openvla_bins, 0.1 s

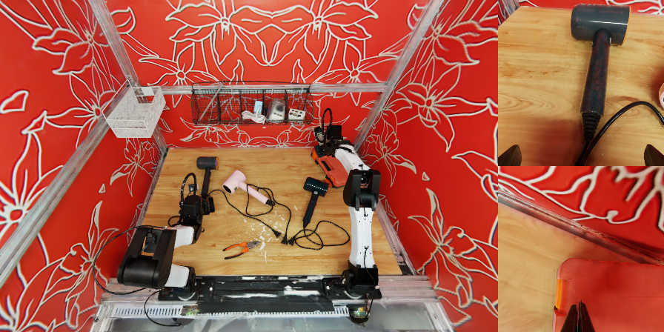R 389 -92 1099, 0 -4 100, 92 -40 -1, 0. L -230 154 927, -12 -34 93, 99 -12 9, 96. Camera 877, -1 -65 -76

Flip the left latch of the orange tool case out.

128 128 128 128 128 128 0 128 128 128 128 128 128 255
